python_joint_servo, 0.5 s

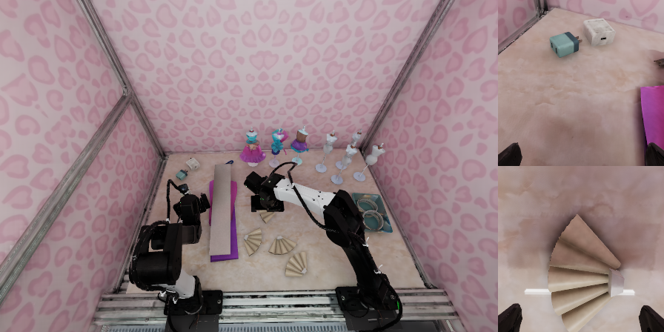R joints 48 129 108 -60 10 47, 342 24 52, 22 -2 -97, -1 -100 1, 89. L joints 2 90 24 38 -13 -11, 385 358 74, 84 26 -47, 34 -94 8, 93. Camera -105 90 878, 64 1 -77, -2 -100 -2
right.servo_j([0.832, 2.258, 1.888, -1.053, 0.181, 0.827])
right.gripper.move(0.089)
left.servo_j([0.043, 1.570, 0.420, 0.668, -0.226, -0.200])
left.gripper.move(0.093)

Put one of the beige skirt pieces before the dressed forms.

right.servo_j([0.818, 2.284, 1.837, -0.978, 0.177, 0.807])
